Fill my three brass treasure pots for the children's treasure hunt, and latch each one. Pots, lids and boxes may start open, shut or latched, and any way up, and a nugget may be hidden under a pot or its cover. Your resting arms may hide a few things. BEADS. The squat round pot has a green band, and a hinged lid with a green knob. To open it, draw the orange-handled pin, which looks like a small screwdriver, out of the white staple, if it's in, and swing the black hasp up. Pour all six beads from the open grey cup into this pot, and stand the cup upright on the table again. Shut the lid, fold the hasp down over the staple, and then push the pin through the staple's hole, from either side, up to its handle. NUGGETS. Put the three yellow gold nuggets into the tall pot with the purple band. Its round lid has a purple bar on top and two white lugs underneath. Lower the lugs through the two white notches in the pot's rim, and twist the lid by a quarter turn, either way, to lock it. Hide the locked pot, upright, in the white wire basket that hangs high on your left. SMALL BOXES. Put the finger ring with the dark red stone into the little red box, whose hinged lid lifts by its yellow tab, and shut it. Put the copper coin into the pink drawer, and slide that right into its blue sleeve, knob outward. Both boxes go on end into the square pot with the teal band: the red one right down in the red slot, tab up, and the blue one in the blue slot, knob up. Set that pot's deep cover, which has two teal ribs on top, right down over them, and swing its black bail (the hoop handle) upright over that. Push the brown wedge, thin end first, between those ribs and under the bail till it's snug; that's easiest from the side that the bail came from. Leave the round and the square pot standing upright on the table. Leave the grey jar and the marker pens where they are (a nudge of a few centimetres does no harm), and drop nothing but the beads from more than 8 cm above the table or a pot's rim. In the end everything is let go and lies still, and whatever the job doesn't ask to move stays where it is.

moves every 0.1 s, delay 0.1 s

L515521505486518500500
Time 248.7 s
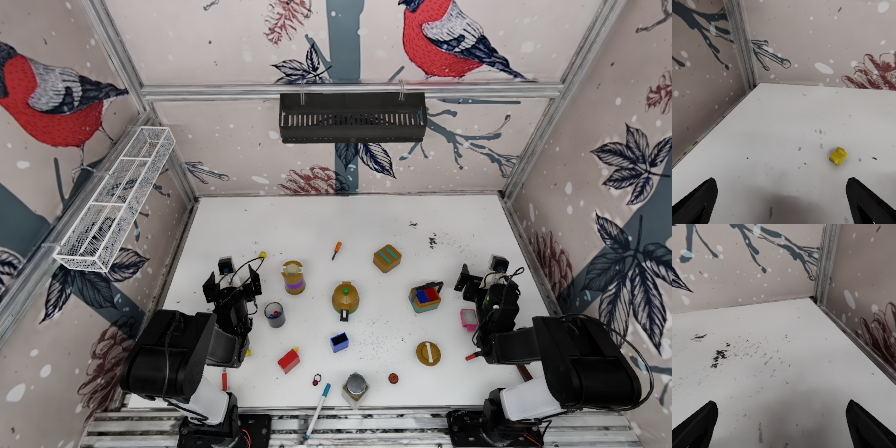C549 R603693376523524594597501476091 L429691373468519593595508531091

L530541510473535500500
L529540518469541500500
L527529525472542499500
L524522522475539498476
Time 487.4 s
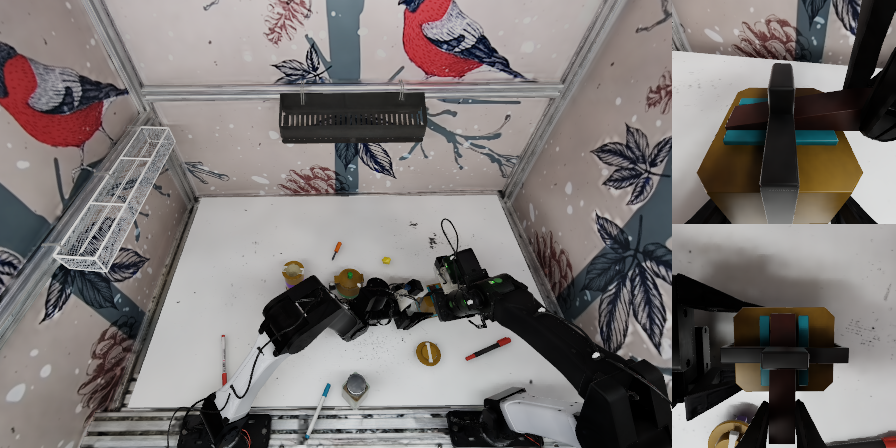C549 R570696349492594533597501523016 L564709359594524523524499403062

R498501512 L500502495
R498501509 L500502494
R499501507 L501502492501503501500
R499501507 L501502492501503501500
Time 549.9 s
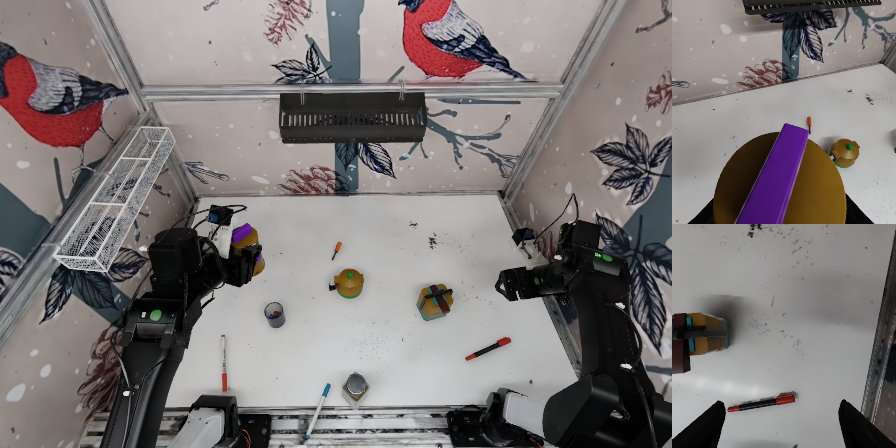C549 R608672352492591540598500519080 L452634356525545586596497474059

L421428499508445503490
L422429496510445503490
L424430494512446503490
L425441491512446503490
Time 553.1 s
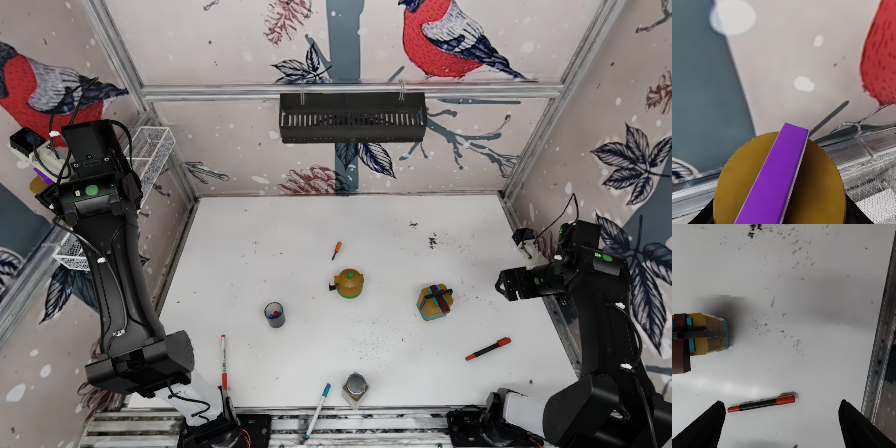C549 R608672352492591540598501519080 L374603360410535527529498596059

L500503501
L500503501
hold
hold
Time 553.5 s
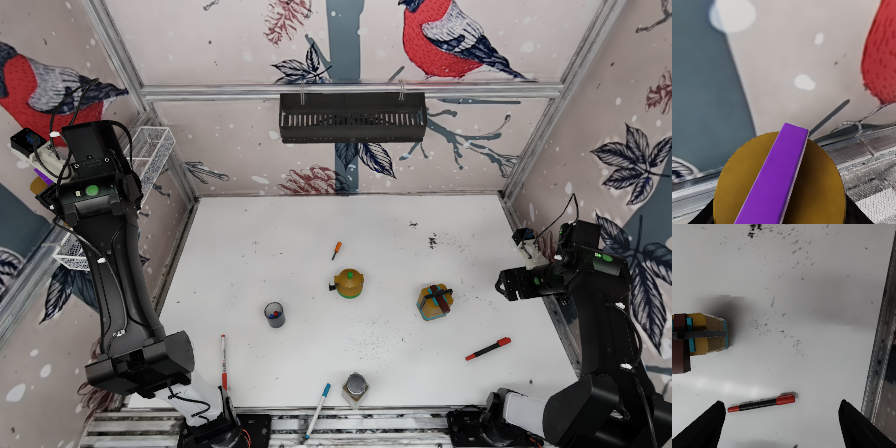C549 R608672352492591540598501519080 L374603360411535527529499596059

L504506503501500500490
L507510504503500500490
L507514504503500500490
L505512504504500501490
L503510503505500502490
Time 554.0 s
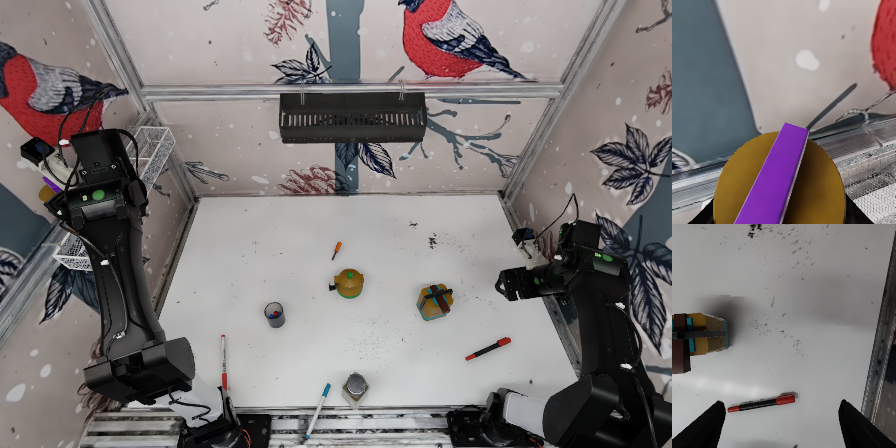C549 R608672352492591540598501519080 L374609359411537526528501596059

L501510503505500502490
L501509503505500502490
L501508504505500502490
L501508504504500502490
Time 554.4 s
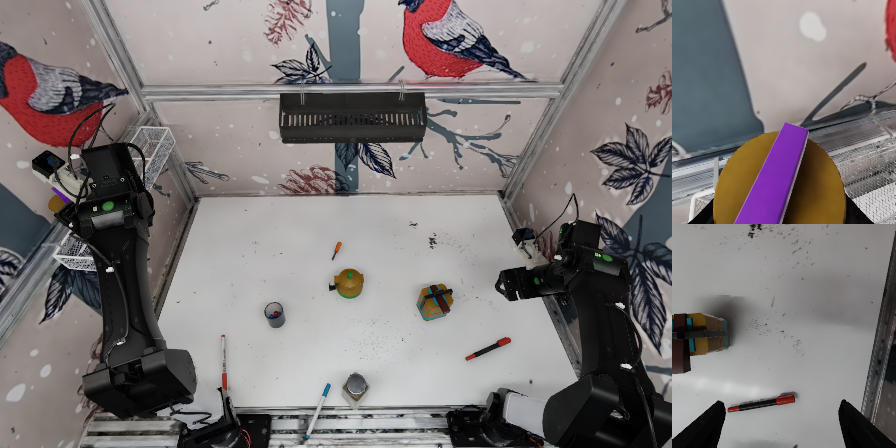C549 R608672352492591540598501519080 L374615359411537526528500596059

L500509503504500501490
L501510502502500501490
L501512501
L502507501502500501524
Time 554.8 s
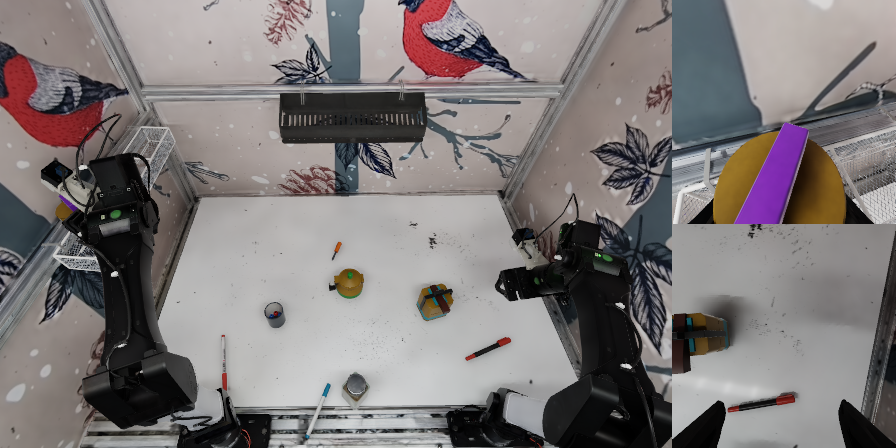C549 R608672352492591540598501519080 L374620359411537526528500596059

L501501502502500501524
L501501503500501500517
L501505504
L502507504498501499500
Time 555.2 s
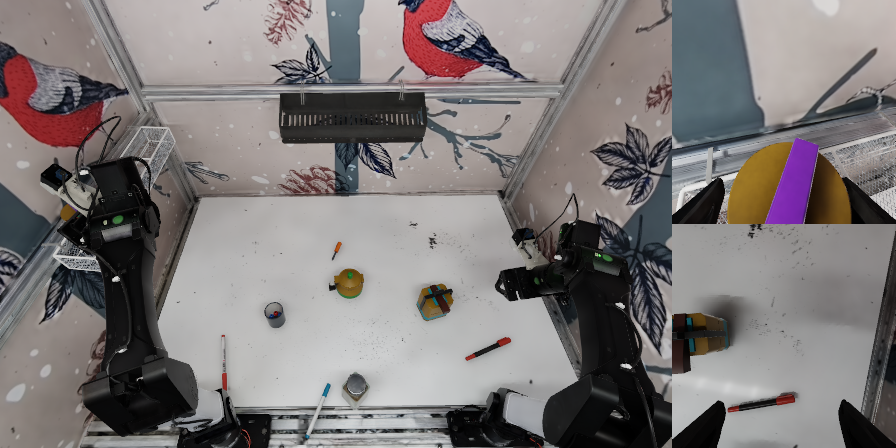C549 R608672352492591540598501519080 L374619358410534527528497596081

L503507504497501498500
L502507504498501498500
L501507503497501498500
L501507503497501499500
L501506503
L501506503
L501505503
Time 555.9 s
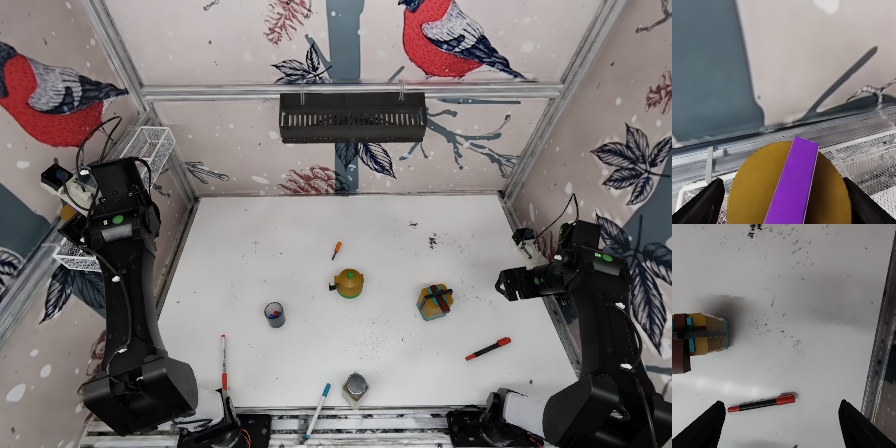C549 R608672352492591540598501519080 L375619359410535527528498596081

L500504502
L500502501
hold
hold
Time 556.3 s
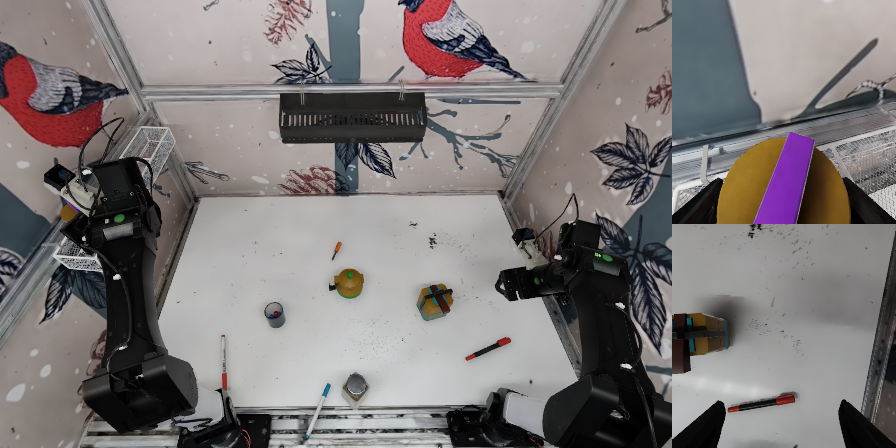C549 R608672352492591540598501519080 L375620359410536527528499596081

L514492494499500499500
L528483488498499499500
L546472495502509500500
L555465502507516502500
L558489502505526502500
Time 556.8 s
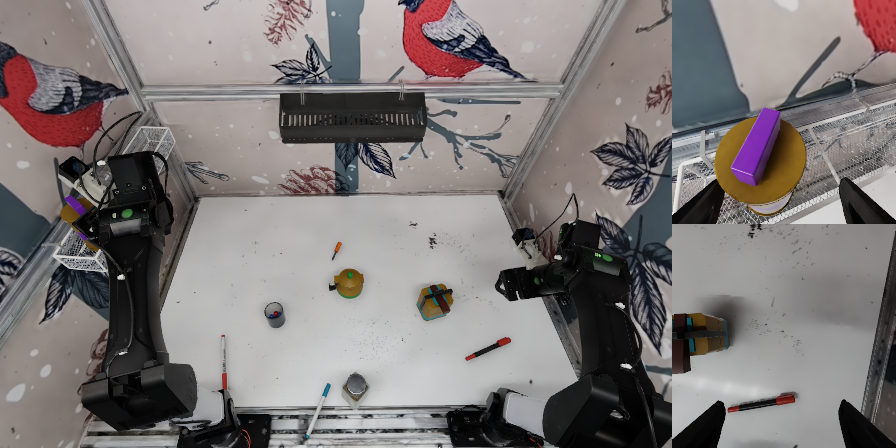C549 R608672352492591540598501519080 L385617361413537533536499593081

L558509501504534502500
L559529501502541502500
L562532509503546502500
L566530516505549502500
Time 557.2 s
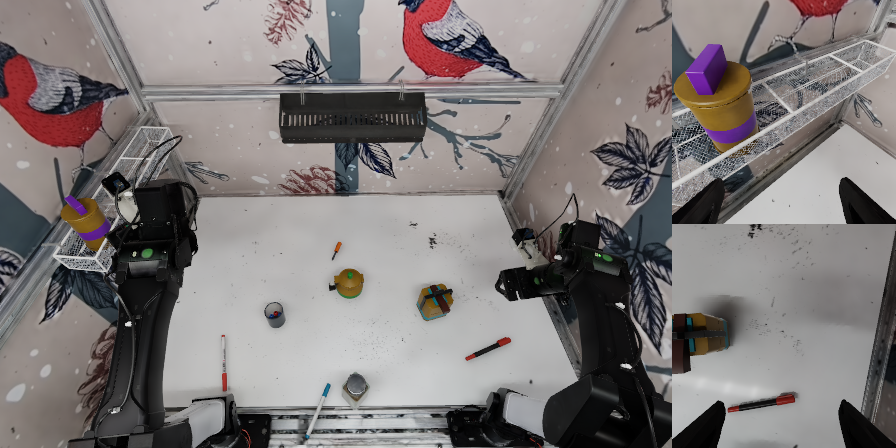C549 R608672352492591540598501519080 L403624359429538559564500577081

L569528519507551502500
L570526518508552503500
L572523516509553503500
L572520514511553503500
